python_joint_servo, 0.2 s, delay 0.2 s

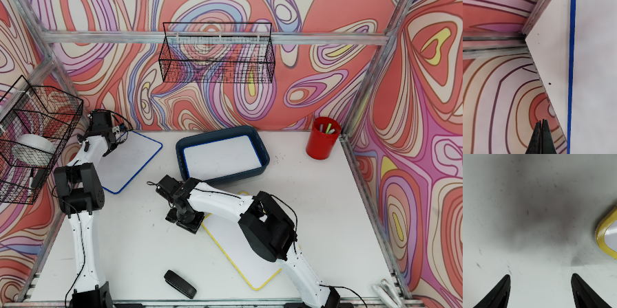R joints 56 131 107 -53 -3 79, 270 109 35, 8 21 -97, -38 -90 -23, 63. L joints 10 147 127 -29 -30 58, 610 497 67, 47 59 -66, -37 -54 -75, 0. Camera -140 -53 883, 65 0 -76, 0 -100 0
right.servo_j([0.976, 2.284, 1.861, -0.929, -0.055, 1.372])
right.gripper.move(0.063)
left.servo_j([0.167, 2.563, 2.220, -0.503, -0.517, 1.012])
left.gripper.move(0.000)

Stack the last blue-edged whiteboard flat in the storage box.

right.gripper.move(0.064)
left.servo_j([0.179, 2.668, 2.300, -0.538, -0.606, 0.936])
